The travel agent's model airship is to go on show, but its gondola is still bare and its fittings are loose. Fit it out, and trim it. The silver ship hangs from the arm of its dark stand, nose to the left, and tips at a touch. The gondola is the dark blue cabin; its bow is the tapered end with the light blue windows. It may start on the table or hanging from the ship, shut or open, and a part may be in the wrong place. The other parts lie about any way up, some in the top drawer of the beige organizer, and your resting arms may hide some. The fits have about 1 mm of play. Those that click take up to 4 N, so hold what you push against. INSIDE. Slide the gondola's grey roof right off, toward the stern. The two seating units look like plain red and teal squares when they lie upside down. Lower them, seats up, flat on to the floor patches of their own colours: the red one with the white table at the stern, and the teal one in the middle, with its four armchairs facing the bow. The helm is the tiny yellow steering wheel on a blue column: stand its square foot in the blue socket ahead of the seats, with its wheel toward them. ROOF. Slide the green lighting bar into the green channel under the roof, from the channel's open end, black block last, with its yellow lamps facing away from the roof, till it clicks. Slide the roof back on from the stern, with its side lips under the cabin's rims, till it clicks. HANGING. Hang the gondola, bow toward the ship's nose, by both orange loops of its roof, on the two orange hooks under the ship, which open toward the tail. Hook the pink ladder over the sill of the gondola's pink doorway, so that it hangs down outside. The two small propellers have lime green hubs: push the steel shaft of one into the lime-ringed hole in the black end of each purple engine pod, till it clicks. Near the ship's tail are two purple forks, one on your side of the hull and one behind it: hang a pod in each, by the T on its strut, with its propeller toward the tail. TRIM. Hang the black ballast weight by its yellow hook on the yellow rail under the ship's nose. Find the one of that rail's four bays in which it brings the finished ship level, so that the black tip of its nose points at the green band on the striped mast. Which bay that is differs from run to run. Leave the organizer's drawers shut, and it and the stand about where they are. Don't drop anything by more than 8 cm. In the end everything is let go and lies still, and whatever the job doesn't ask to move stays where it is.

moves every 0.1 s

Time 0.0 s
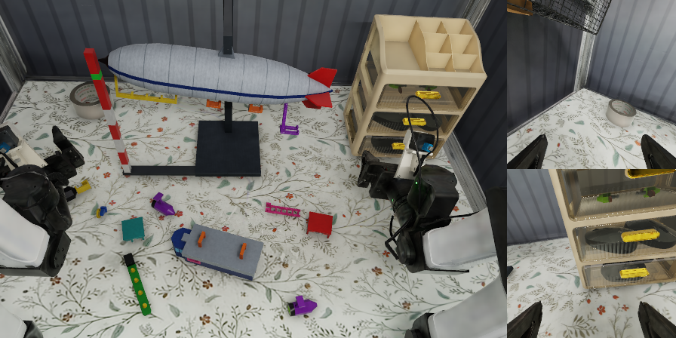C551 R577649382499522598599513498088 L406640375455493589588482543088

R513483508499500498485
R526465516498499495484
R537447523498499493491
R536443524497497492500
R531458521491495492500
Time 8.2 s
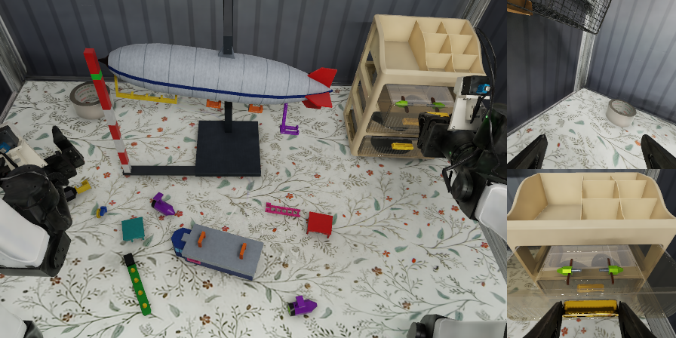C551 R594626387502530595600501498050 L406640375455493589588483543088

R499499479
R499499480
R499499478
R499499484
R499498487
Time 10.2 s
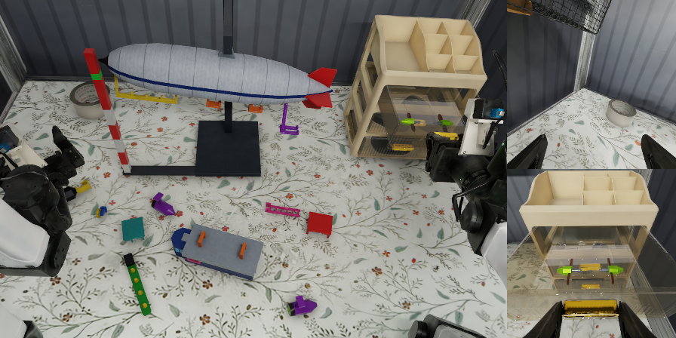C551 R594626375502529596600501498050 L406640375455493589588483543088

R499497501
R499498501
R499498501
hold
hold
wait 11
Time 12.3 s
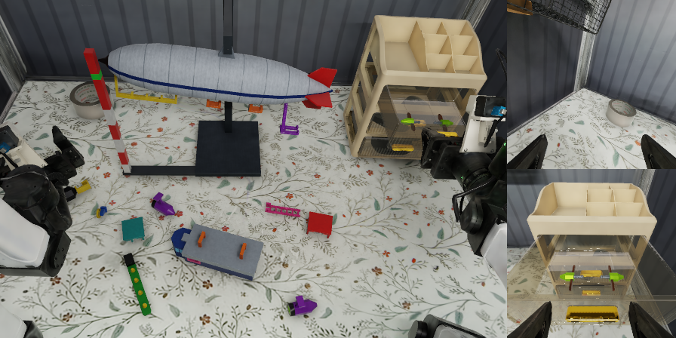C551 R594623375500525597600500500070 L406640375455493589588483543088

R502508499496501501500
R502508499496501501500
R502507499497501501500
R502505499
R502503500
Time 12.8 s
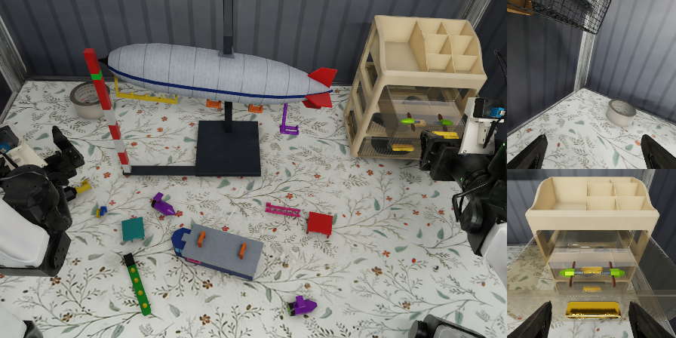C551 R594625375500528596600501500070 L406640375455493589588483543088

R502502500
hold
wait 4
R500497494
R500496487
R500486481498503503460
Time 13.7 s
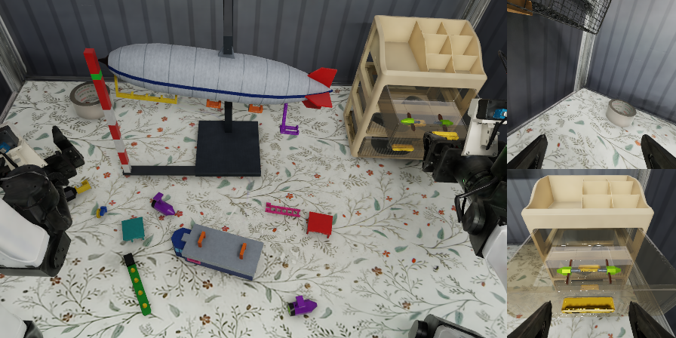C551 R595624373502528596600501497061 L406640375455493589588483543088

R498479479497504505460
R498473490493508511479
R501471501490513517500
R503476508486517521500
R502484509484518523500
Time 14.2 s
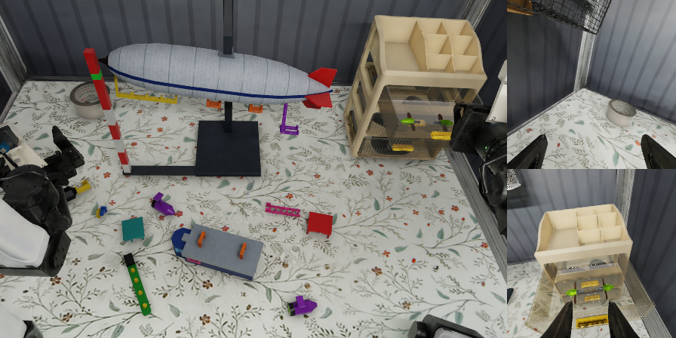C551 R595605373509531595598511487030 L406640375455493589588483543088

R505495507482521524500
R505501505482522524500
R505502503484523522500
R505504503485523522500
R505510503485523521500
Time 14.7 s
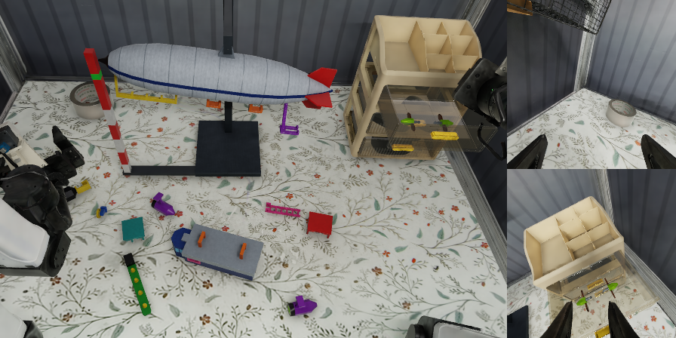C551 R597599379519548586589530464030 L406640375455493589588483543088

R504513503485523520500
R503518503485524520500
R503520502486524519500
R504523502486524519500
R504524502486524518500
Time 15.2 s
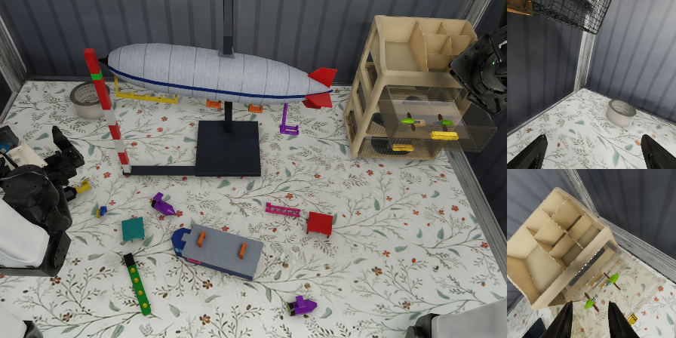C551 R600601384527565571567540438030 L406640375455493589588483543088

R503525502487524518500
R501526502487524517500
R500527500487525517500
R500527500487525516500
R499522496490518512500
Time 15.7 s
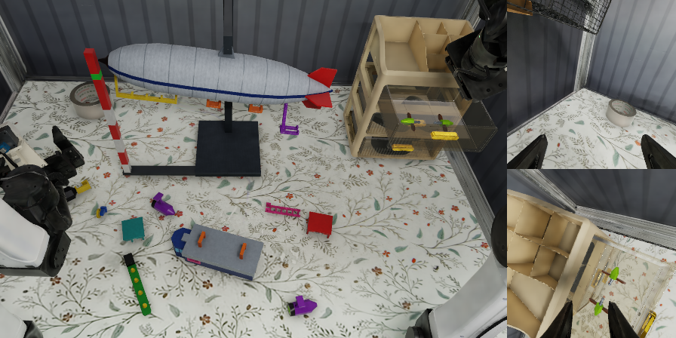C551 R603609390529579553536543417030 L406640375455493589588483543088

R498522494490517511500
R498520493491516510500
R498518497492515509500
R498517495492511507500
R498517494492510506500
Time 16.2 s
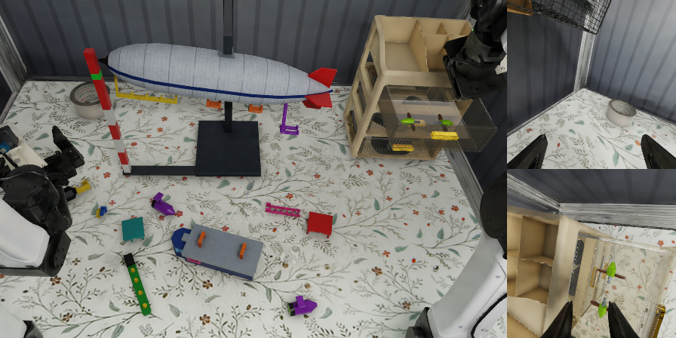C551 R603613390528585544517540410030 L406640375455493589588483543088

R498515495492510507500
R498516497492511507500
R497518497492511508500
R496519495492509508500
R495515493493506506500
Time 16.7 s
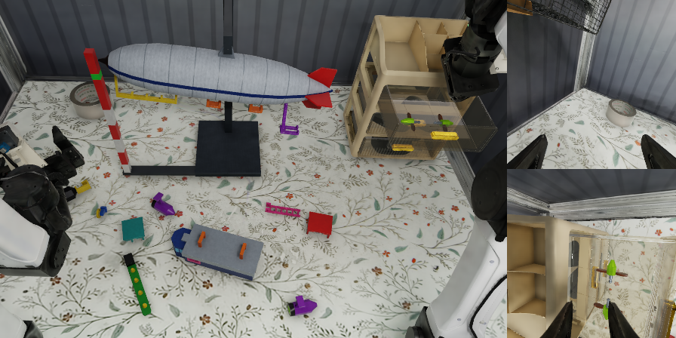C551 R603616392527589537504538407030 L406640375455493589588483543088

R496511492494504504500
R497509492495502502500
R497509493495502502500
R497509494495501502500
R498509495495501501500
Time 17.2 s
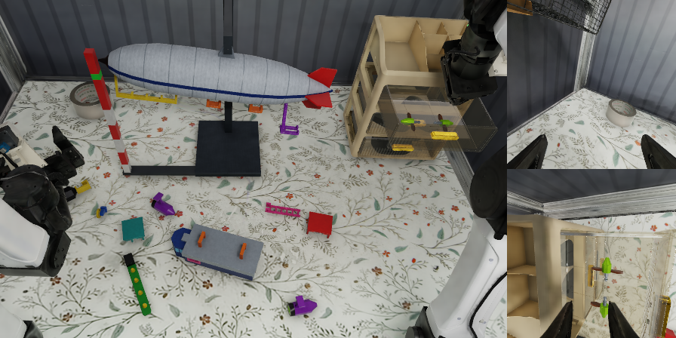C551 R603617390526590534501535406030 L406640375455493589588483543088

R498507497497500501500
R499503499
hold
hold
R499508500496500500500
R498516501492499500500
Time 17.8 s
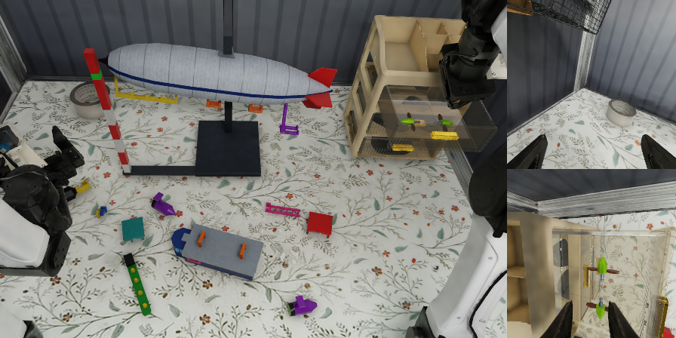C551 R603619390525592531501532405030 L406640375455493589588483543088

R499523502489499500500
R499524502489499499500
R499516500492499499500
R498510499494499499500
R499507500496499498500
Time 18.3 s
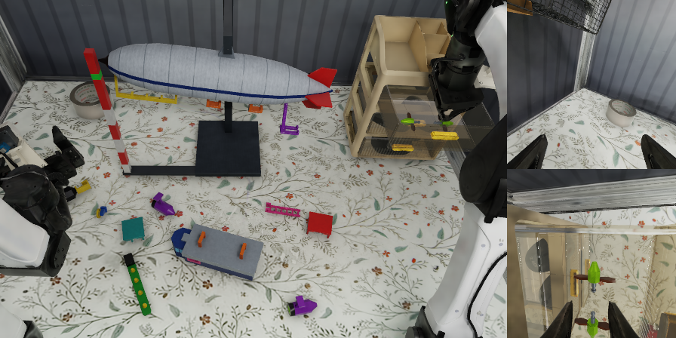C551 R602628390523595520501520402030 L406640375455493589588483543088

R499507501496500498500
R499507501496500498500
R499508500496500498500
R500507500496500498500
R500507499496500498500
